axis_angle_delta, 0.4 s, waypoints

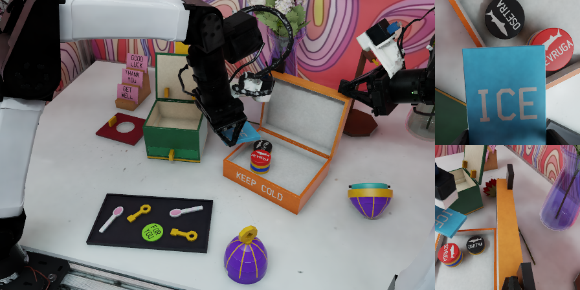R 402 -214 206, 40 82 -41, 90 -45 0, 0. L 325 7 118, 14 -15 -98, -78 -63 -1, 56. Camera -243 -130 566, 74 20 -64, 26 -97 0

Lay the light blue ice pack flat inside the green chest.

right position: 0.0 0.0 0.0; rotation: 0.83 -0.11 0.55 0.1
left position: 5.3 14.9 2.3; rotation: 0.07 0.06 -1.00 31.1; gripper: 1.5
